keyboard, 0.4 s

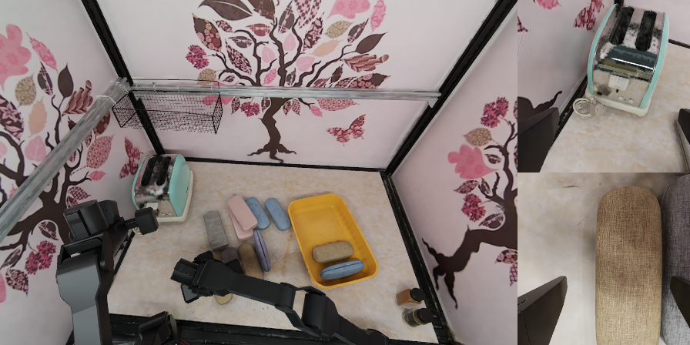R -153 820 219, -13 94 31, 91 -1 41, 76. L -376 568 307, -27 61 75, 94 0 34, 86. Camera 885, 0 77 64, 100 0 0

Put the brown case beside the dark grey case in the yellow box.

R> f14
